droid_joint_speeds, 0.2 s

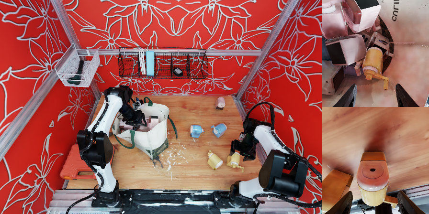R joints -16 84 58 -73 -1 7, 192 -356 91, -14 7 -99, -40 -92 0, 66. L joints -7 105 103 -89 29 10, 317 174 209, -8 -48 -87, -27 -83 48, 57. Camera -135 67 880, 65 0 -76, 0 -100 0

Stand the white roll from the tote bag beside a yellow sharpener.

[-0.01, 0.02, 0.22, -0.23, -0.02, 0.01, 0.26, 0.00, 0.00, 0.00, 0.00, 0.00, 0.00, 0.38]
